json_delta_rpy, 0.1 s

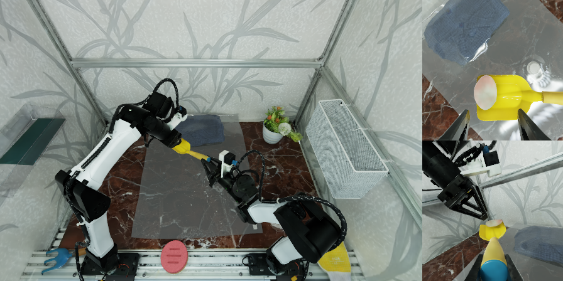R 308 -48 245, 70 69 18, 71 -66 -24, 24. L 393 82 271, 40 -24 -89, -62 -78 -7, 54. Camera -121 -71 885, 63 1 -77, 0 -100 0

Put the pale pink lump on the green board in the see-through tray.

{"right": {"grip": 0.00}, "left": {"position": {"x": 2.0, "y": -1.1, "z": -4.8}, "rotation": {"roll": 0.8, "pitch": -0.2, "yaw": -0.1}, "grip": 0.57}}
